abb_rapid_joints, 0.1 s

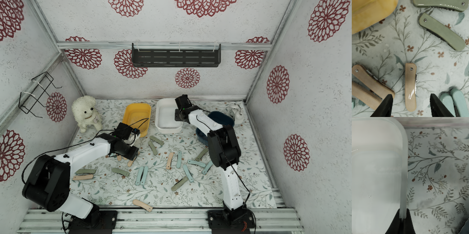R joints 23 125 101 -33 10 23, 524 -103 103, 61 6 -79, 0 -100 -8, 5. L joints -23 90 54 -36 0 4, 301 170 66, 29 -16 -94, -46 -89 1, 49. Camera -125 -53 879, 64 -1 -77, -1 -100 1
T_ROB_R: MoveAbsJ [23.4,125.4,101.3,-33.4,10.0,22.8], vmax, fine, tool0;
T_ROB_R: g_MoveTo 5.0;
T_ROB_L: MoveAbsJ [-23.3,89.6,53.8,-35.8,-0.2,3.8], vmax, fine, tool0;
T_ROB_L: g_MoveTo 49.2;

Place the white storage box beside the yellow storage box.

T_ROB_R: MoveAbsJ [23.4,126.0,100.6,-32.9,9.9,22.7], vmax, fine, tool0;
T_ROB_R: g_MoveTo 0.0;
T_ROB_L: MoveAbsJ [-23.3,91.8,53.5,-33.5,-0.1,3.5], vmax, fine, tool0;
T_ROB_L: g_MoveTo 50.4;
